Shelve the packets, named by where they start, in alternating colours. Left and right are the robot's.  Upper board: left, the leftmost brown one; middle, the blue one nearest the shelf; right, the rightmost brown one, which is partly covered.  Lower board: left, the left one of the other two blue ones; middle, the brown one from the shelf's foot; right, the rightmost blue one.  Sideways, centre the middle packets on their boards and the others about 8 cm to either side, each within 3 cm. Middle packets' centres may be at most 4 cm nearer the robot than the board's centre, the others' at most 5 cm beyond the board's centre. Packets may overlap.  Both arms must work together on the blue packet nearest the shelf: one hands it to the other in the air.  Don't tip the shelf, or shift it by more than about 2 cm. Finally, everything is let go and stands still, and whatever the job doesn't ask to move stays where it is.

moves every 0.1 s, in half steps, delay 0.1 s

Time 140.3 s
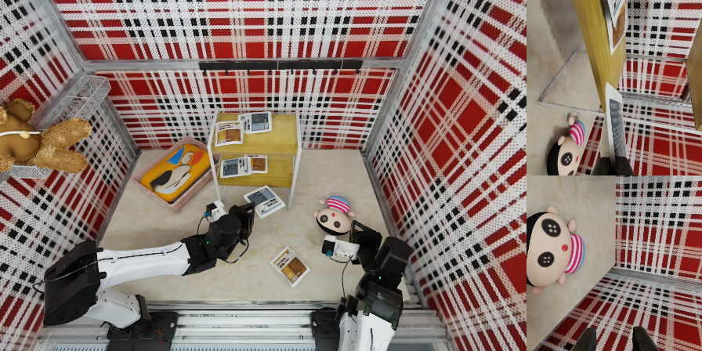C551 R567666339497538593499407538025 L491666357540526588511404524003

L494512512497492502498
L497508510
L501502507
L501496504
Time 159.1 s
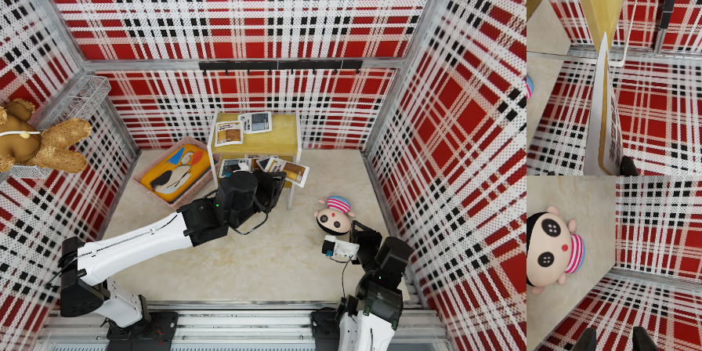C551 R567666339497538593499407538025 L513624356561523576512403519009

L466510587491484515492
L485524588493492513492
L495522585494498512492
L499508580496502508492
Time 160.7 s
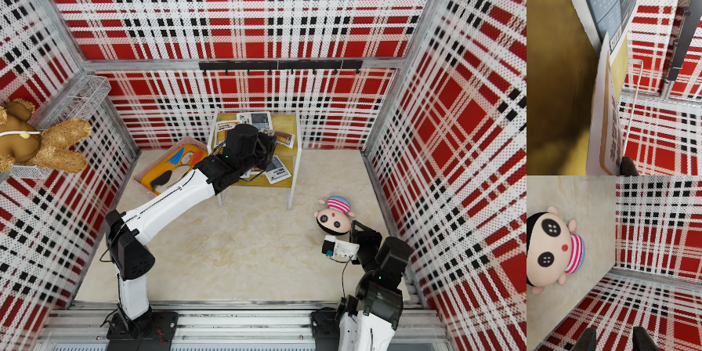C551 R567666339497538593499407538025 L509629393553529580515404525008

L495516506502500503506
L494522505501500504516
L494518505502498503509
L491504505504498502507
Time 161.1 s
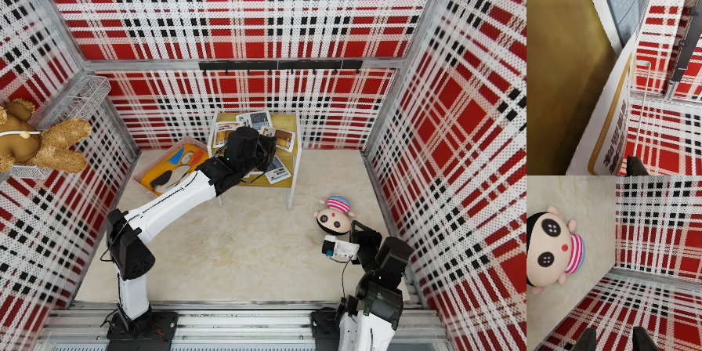C551 R567666339497538593499407538025 L510632394553529580514404525025

L490504503
L490504500499500506500
L489506499499500506500
L487506500499500506500
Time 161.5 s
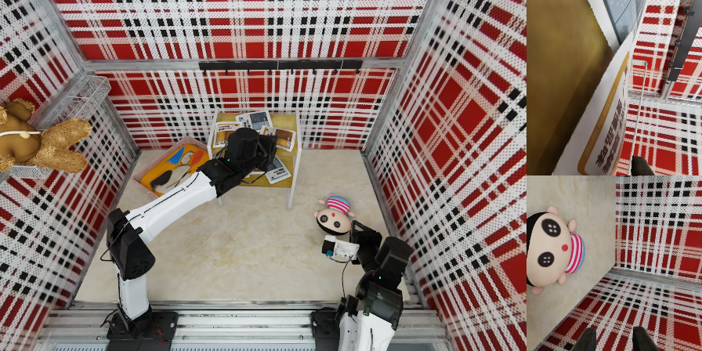C551 R567666339497538593499407538025 L510632394553527580513404524025

L487506500499498506500
L487506500498498507500
L487506500496498505500
L489506499496498505500
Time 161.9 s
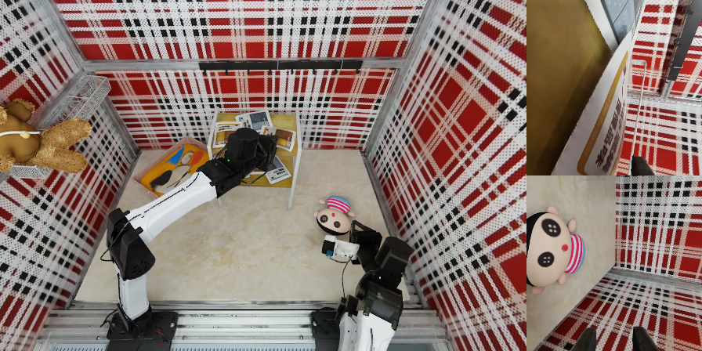C551 R567666339497538593499407538025 L510632394554527580514404523025

L489506499496498505500
L490504497
L493504498
L496504498
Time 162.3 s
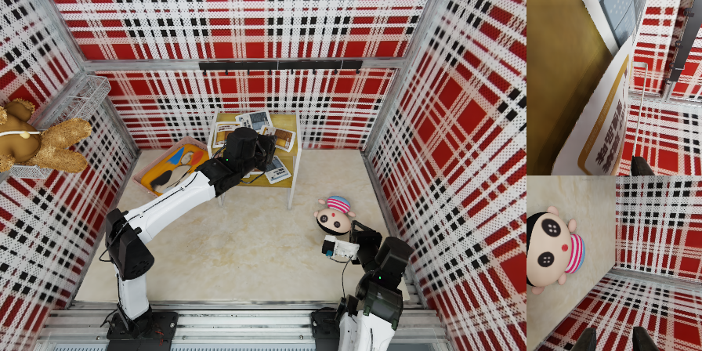C551 R567666339497538593499407538025 L509632394553528580515404524025

L499504498
L500504500
hold
hold
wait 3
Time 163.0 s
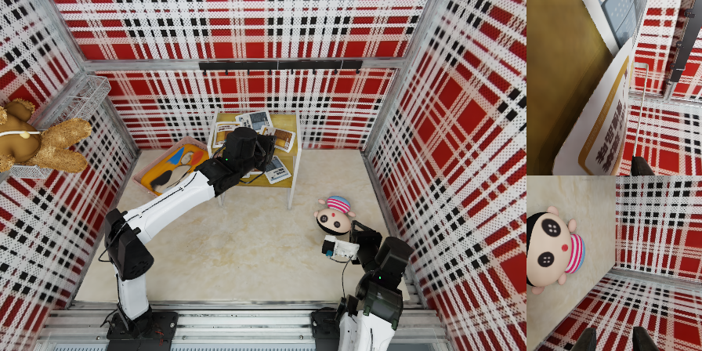C551 R567666339497538593499407538025 L509632394553529580516404524025

hold
hold
hold
L503504485
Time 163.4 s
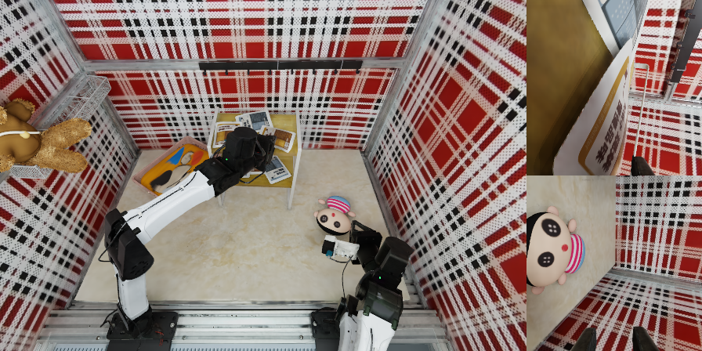C551 R567666339497538593499407538025 L508632394552529580516404524025

L504504469
L507502447
L510500429
L518496412
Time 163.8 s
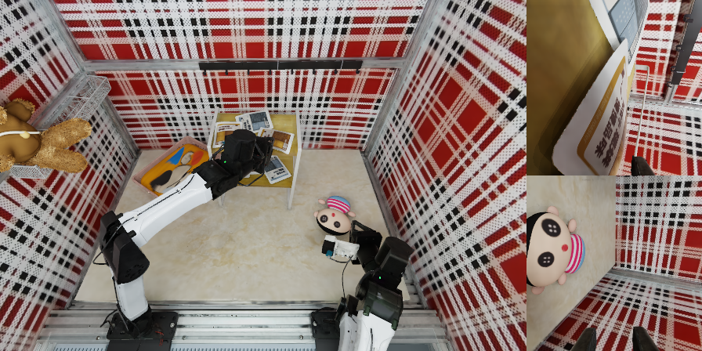C551 R567666339497538593499407538025 L507632391550530581517404524025

L522494412499504496500
L520492421499504493500
L515474438503502488500
L506450452506500482500
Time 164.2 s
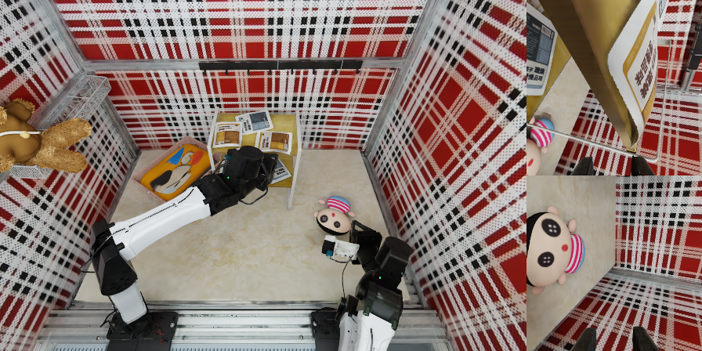C551 R567666339497538593499407538025 L509639376549537579525407528025

L505436461510500480500
L506436465511500479500
L509444470510500480500
L511450471508502481500
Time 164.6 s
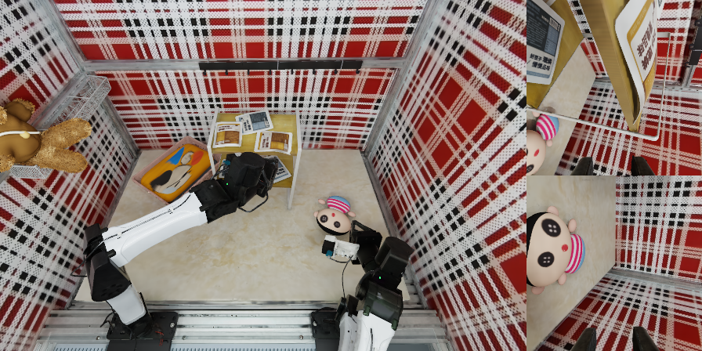C551 R567666339497538593499407538025 L509636372549536580524407527025

L512452473507502479500
L509450473507502479500
L509448473508502478500
L510448480508502478500
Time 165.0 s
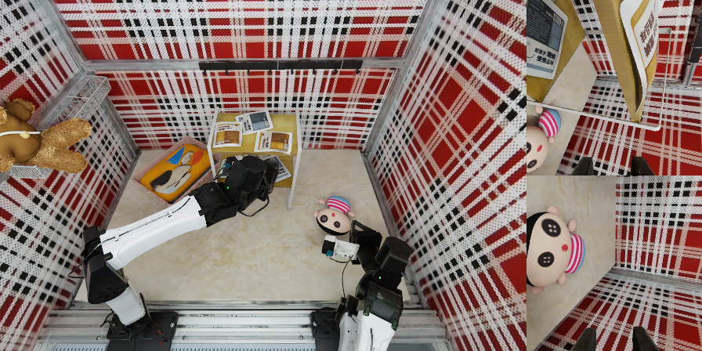C551 R567666339497538593499407538025 L509636369548537580525407528025

L511450484508502478500
L511450489508502478500
L510450490508502478500
L511452489508502478500
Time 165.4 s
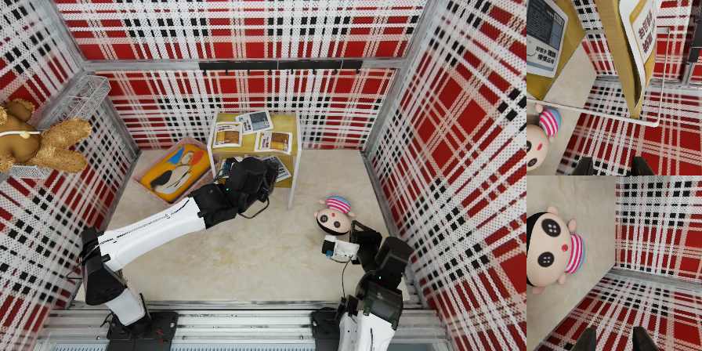C551 R567666339497538593499407538025 L509636368548536580525407527025

L511452489508504478500
L511452491507504479500
L510456497506502482500
L510468500506502485500
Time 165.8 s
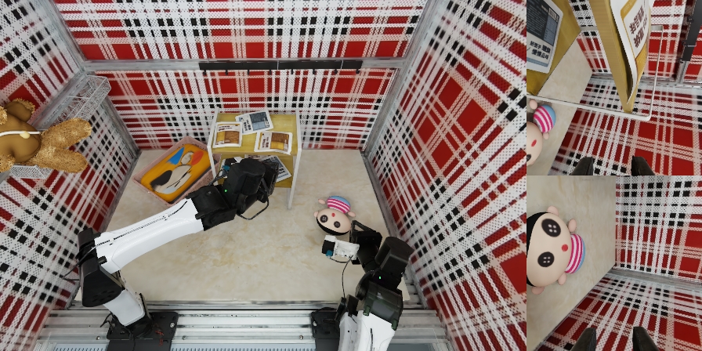C551 R567666339497538593499407538025 L509633367549533580521406526025

L510478500504502489500
L507484499504502495500
L504494499
hold
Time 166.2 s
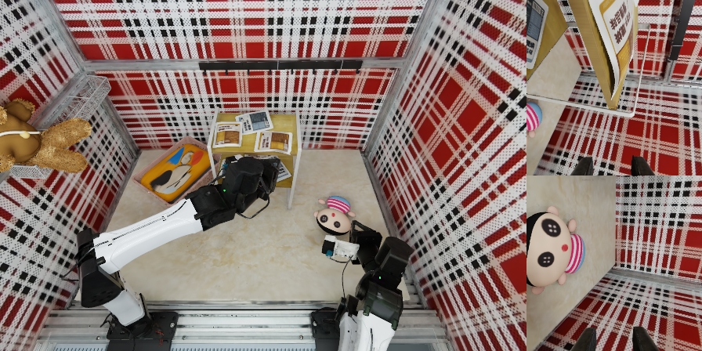C551 R567666339497538593499407538025 L510630367551529581516404524025

hold
hold
hold
hold
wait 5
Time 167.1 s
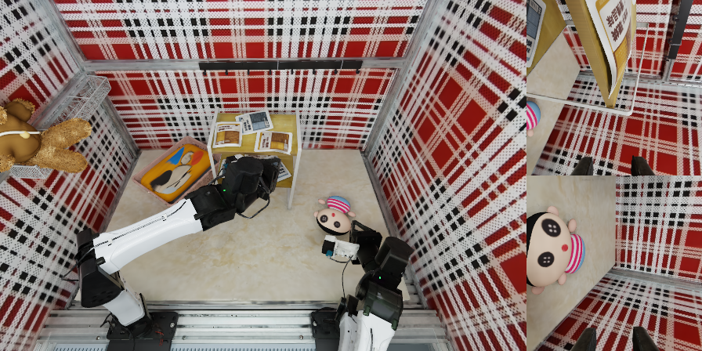C551 R567666339497538593499407538025 L510629367552529581516404524025

hold
hold
hold
hold
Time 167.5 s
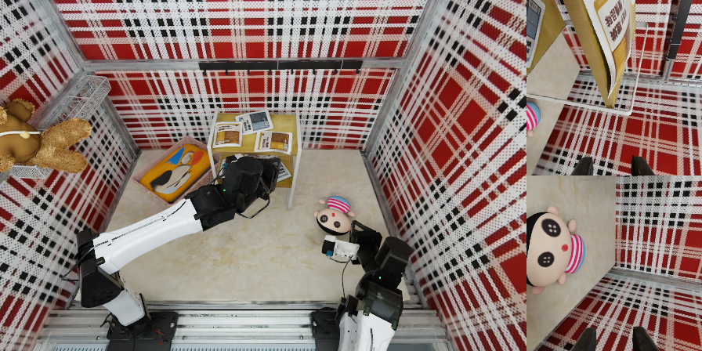C551 R567666339497538593499407538025 L510629367552528581516404524025

done
